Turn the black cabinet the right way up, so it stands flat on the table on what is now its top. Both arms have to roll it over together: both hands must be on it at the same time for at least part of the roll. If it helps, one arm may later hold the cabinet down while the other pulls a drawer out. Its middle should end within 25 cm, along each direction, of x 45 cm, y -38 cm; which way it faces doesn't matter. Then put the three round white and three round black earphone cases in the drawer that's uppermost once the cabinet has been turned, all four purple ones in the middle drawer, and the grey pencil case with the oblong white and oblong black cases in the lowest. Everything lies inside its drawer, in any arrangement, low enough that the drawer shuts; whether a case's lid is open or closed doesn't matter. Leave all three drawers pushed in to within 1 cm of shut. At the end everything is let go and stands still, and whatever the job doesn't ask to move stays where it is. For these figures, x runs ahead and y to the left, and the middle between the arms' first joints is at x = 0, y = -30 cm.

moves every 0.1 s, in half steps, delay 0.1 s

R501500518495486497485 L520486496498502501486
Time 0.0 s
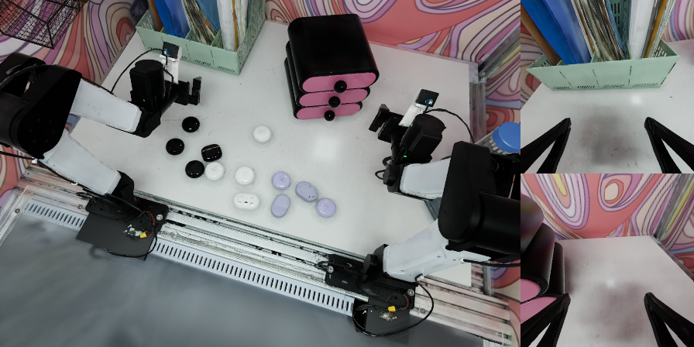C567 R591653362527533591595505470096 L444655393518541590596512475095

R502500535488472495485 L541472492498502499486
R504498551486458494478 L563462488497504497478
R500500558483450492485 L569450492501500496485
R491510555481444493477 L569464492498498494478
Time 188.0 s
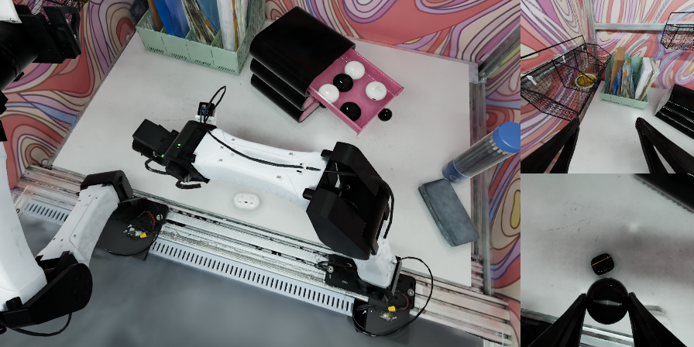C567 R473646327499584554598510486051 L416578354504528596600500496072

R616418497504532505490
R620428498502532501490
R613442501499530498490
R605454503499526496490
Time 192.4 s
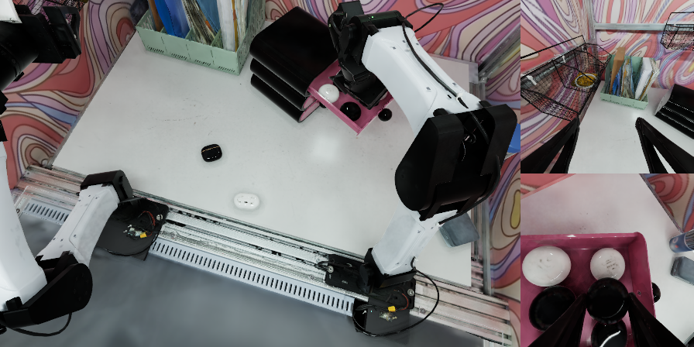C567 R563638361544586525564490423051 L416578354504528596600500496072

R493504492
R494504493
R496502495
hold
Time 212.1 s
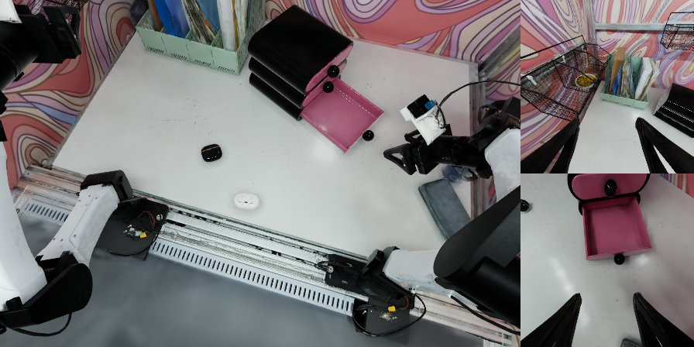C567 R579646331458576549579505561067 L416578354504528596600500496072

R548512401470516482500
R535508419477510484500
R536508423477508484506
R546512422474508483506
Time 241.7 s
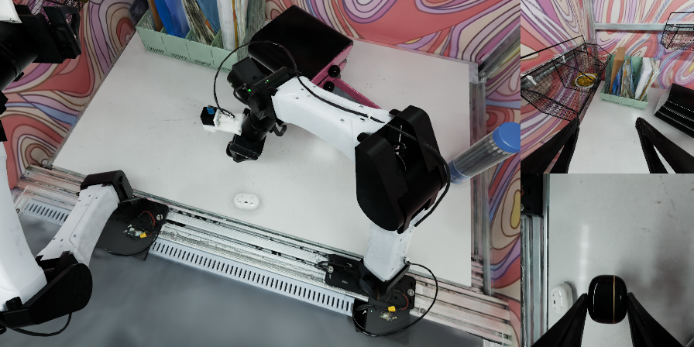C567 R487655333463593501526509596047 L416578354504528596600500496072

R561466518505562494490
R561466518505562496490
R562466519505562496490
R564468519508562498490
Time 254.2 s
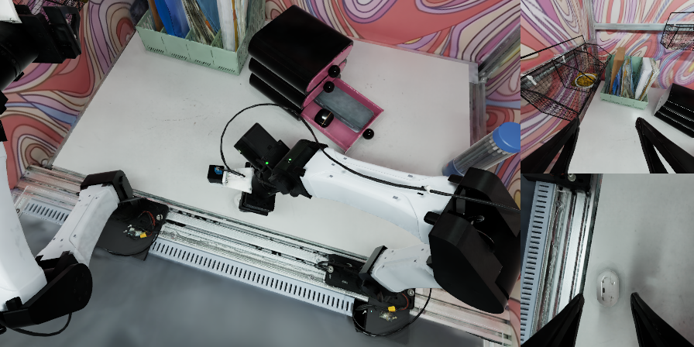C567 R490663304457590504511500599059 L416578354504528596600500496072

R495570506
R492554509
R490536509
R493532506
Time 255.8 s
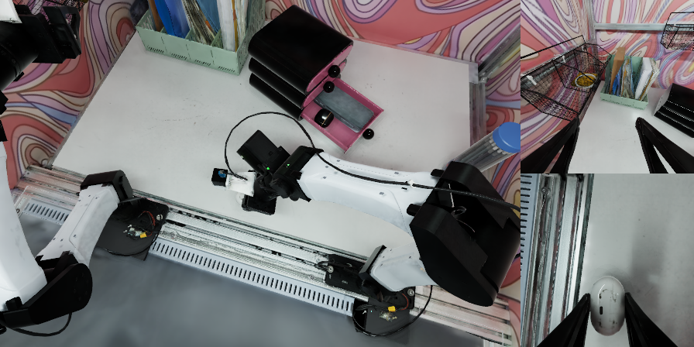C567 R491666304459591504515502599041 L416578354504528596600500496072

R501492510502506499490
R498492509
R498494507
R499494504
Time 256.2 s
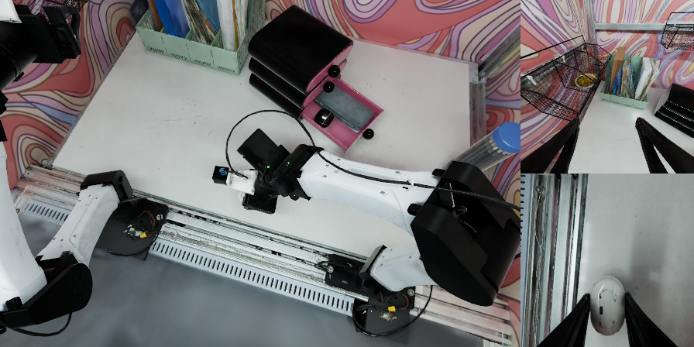C567 R492666305460591506518502598041 L416578354504528596600500496072

R499496502
hold
hold
R512490511498516499490
R525482522497532497490
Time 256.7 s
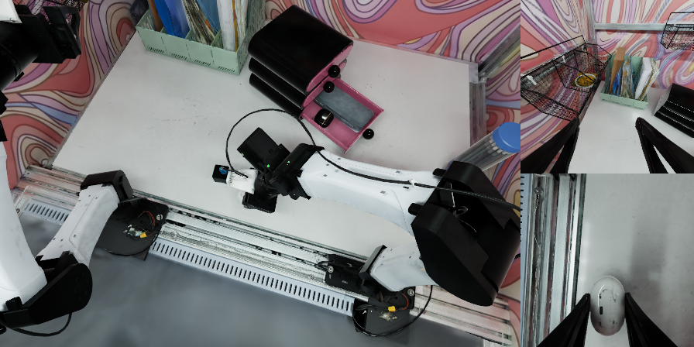C567 R492665306460591506519502598041 L416578354504528596600500496072

R539480532494546493490
R544482535493552492490
R547488534491554492490
R551494531491554490490
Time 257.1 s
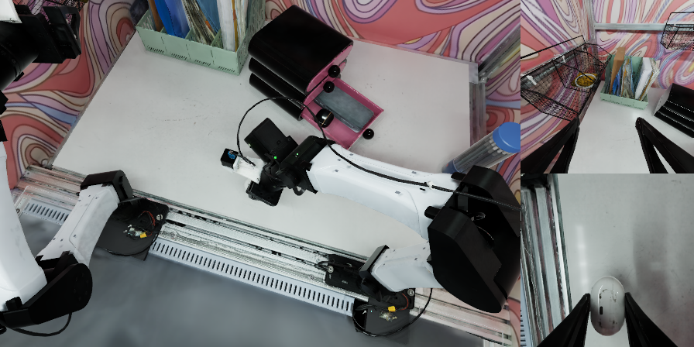C567 R497662311463592513539503592041 L416578354504528596600500496072

R553494532493556492490
R549494534493556492490
R550492535494556493490
R550492535496556493490
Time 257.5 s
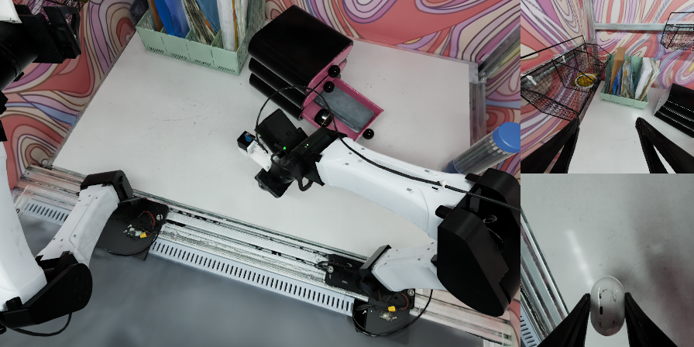C567 R504660317471594519563504578041 L416578354504528596600500496072

R550494535496556493490
R550494535496556493490
R550494535496558495490
R552496537498558494490
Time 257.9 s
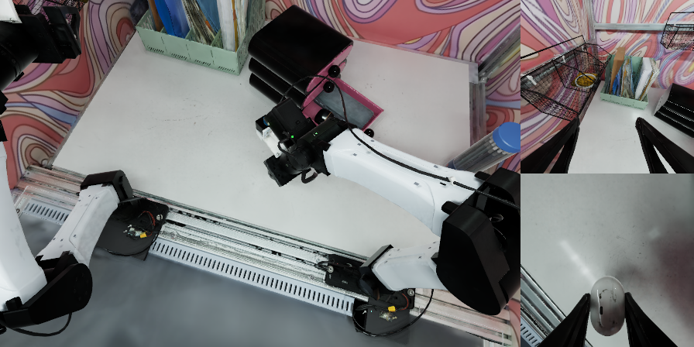C567 R511658323479595524582504558041 L416578354504528596600500496072

R554500534498558492490
R554500534498558492490
R552502537498558492490
R552506537498558492490
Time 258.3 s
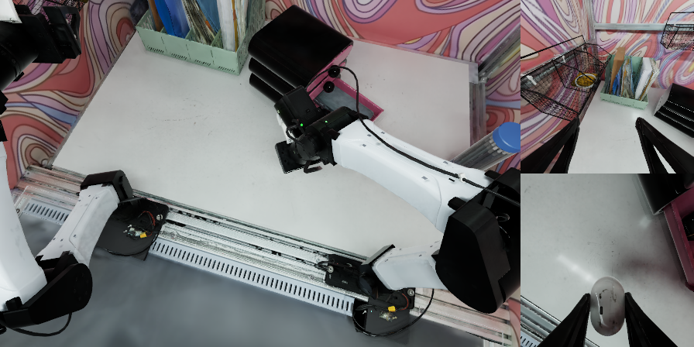C567 R518656329487595529595503532041 L416578354504528596600500496072

R554510534497558490490
R556512534497558490490
R556510534498558492490
R558508535500558492490
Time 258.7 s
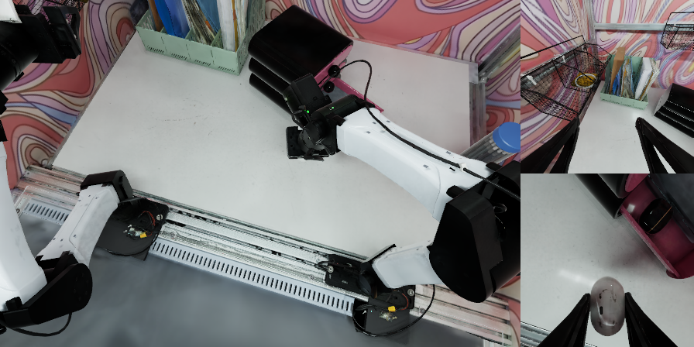C567 R525654335497595532600502504041 L416578354504528596600500496072

R558508533500558492490
R558508533500558492490
R558510533502556491490
R558510533501556489490
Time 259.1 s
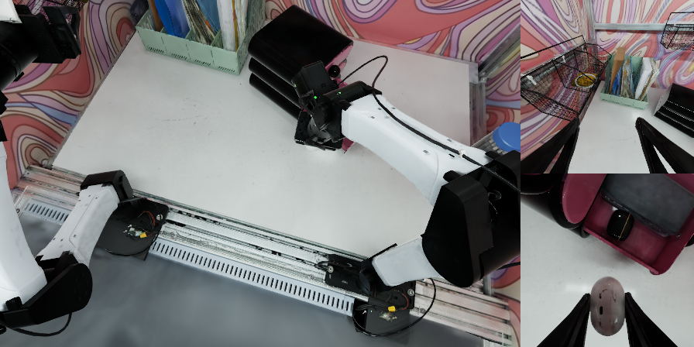C567 R533652341506594533597503475041 L416578354504528596600500496072

R558510533503558489490
R558510533503558489490
R561512532503558489490
R563512530503558489490
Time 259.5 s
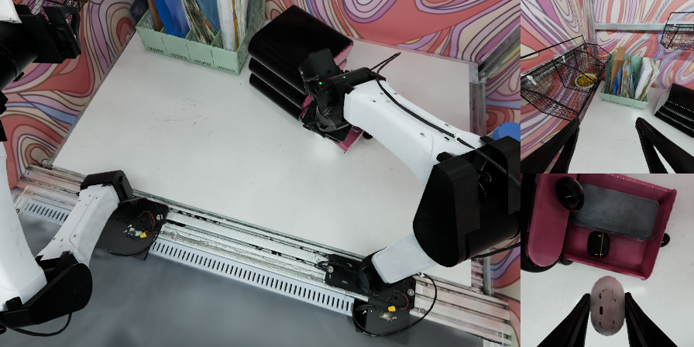C567 R540651348516593533586503450041 L416578354504528596600500496072

R566514533505556488490
R568516534505552488490
R561538530501536489490
R550556523499522490490
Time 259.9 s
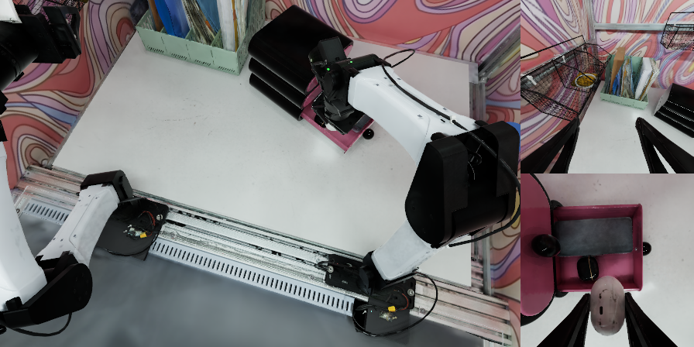C567 R550651355527591531568505427041 L416578354504528596600500496072

R533560513497510490490
R521562506497504490490
R514562498495502491490
R513560496493502492490
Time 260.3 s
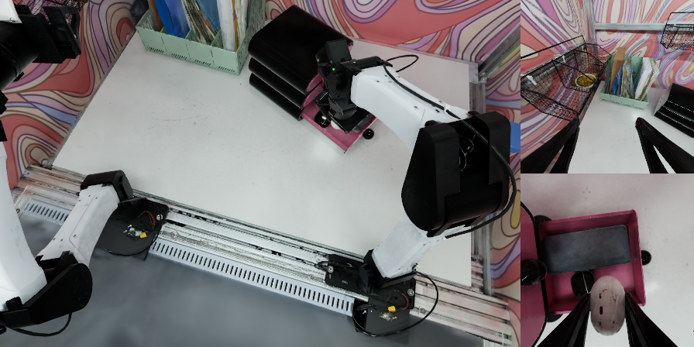C567 R553655357528591531565506424041 L416578354504528596600500496072

R513558494493502492490
R513548494493500492490
R514546492493500492490
R514546492493500490490
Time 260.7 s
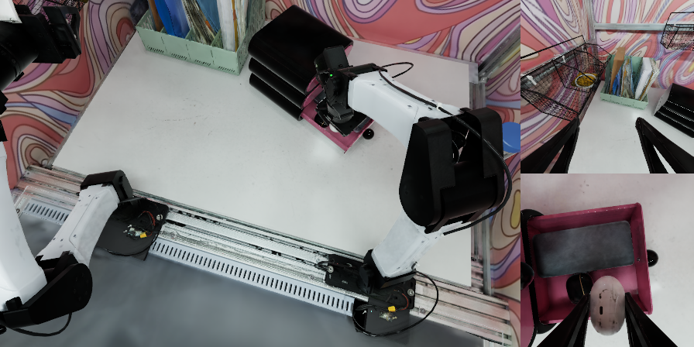C567 R553659357528591532565506424041 L416578354504528596600500496072

R514550490493500490490
R513552488493500490490
R513548488491500490490
R514540490493500490490
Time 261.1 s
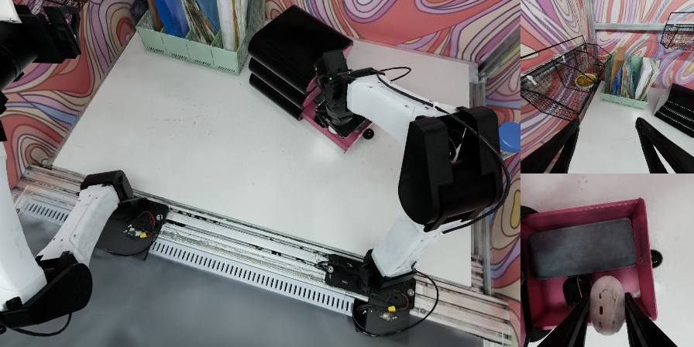C567 R553662357528591531565506424041 L416578354504528596600500496072

R512536490493500490490
R514532490493500490490
R513534488491500490490
R513534486491500490490
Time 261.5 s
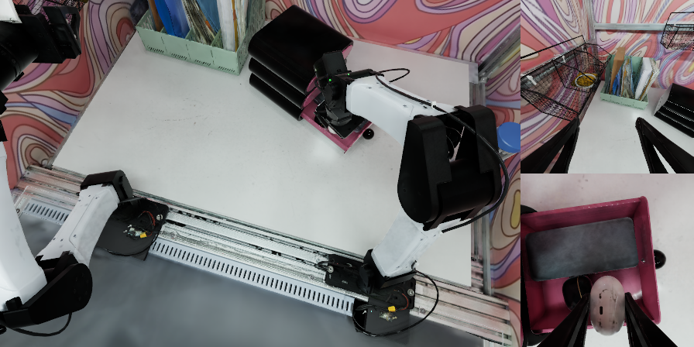C567 R553662358528590532565507424041 L416578354504528596600500496072

R513534486491500490490
R513528486491500492490
R508516491496500493490
R503506495
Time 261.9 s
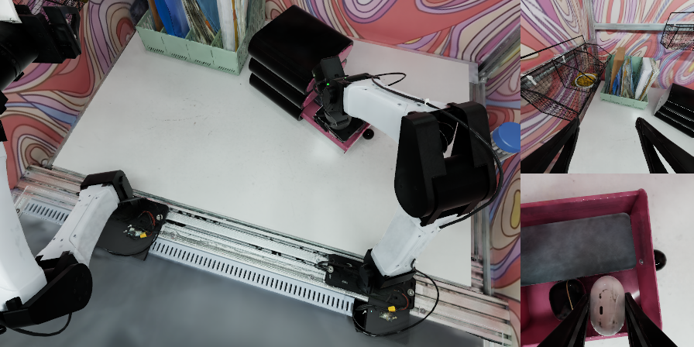C567 R554666356531590529565502424041 L416578354504528596600500496072

hold
hold
hold
hold
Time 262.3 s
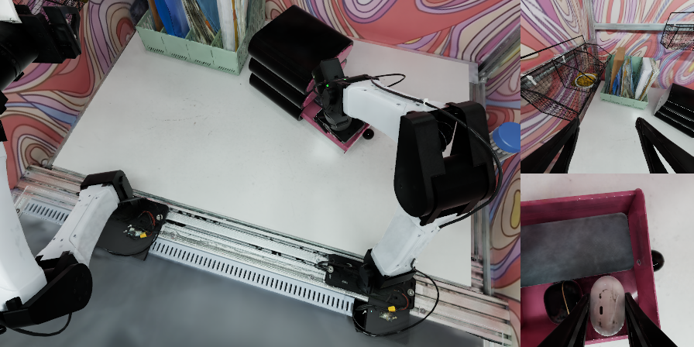C567 R555667356532590529564501424041 L416578354504528596600500496072

R500500500498500501514
R500500500498500501509
R500500500498500501507
hold
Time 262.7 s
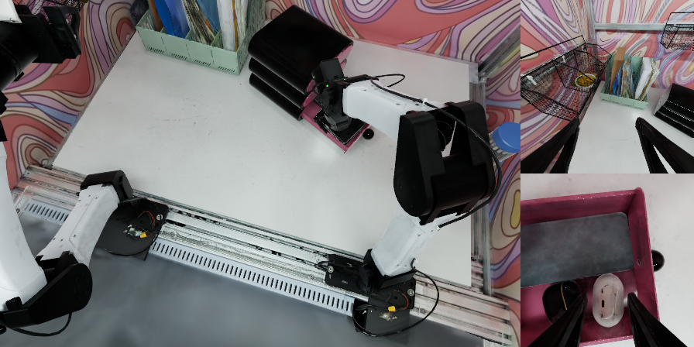C567 R555667356533590528564501424050 L416578354504528596600500496072

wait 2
R499496502
R497480503
R497466505
R495446506
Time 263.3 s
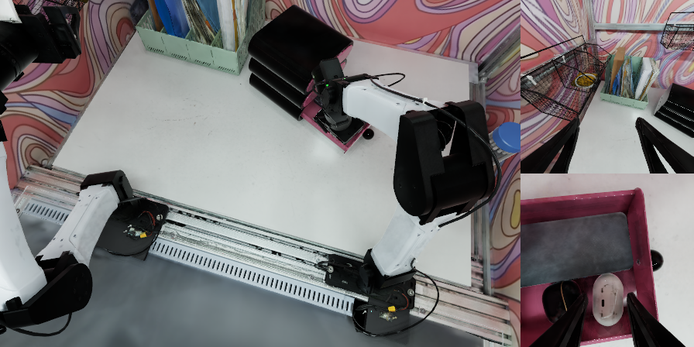C567 R555666356533590527564500424049 L416578354504528596600500496072

R496434501
R505422496497492505500
R516414489494484508500
R521426486489470514500
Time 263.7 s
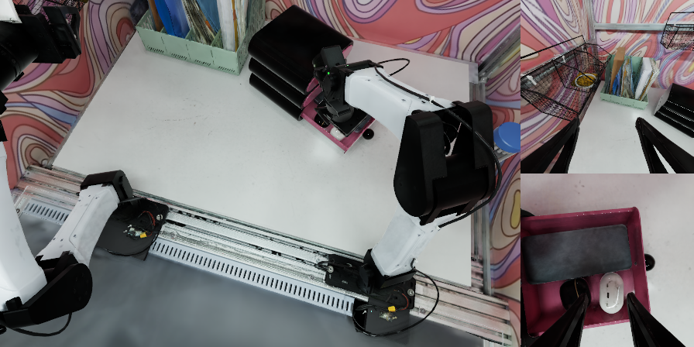C567 R555659357532591527566499425049 L416578354504528596600500496072

R525444484484462517500
R520466484483454520500
R514480483483448522500
R510480485488444524500
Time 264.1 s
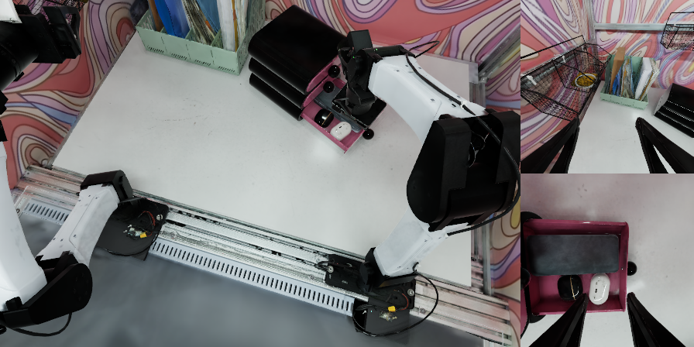C567 R561653356524595522576496435049 L416578354504528596600500496072

R509474489493442527500
R508472491500440527500
R506474492502438529500
R504476493508438527500
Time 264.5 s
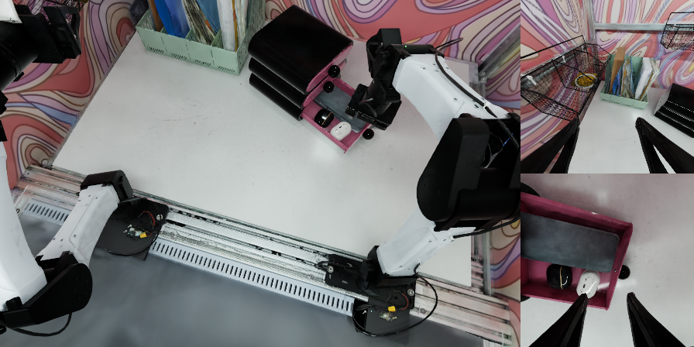C567 R565653354508598519589501454049 L416578354504528596600500496072

R504478493510438528500
R504478493516438527500
R504480491518440526500
R501482489522440527500
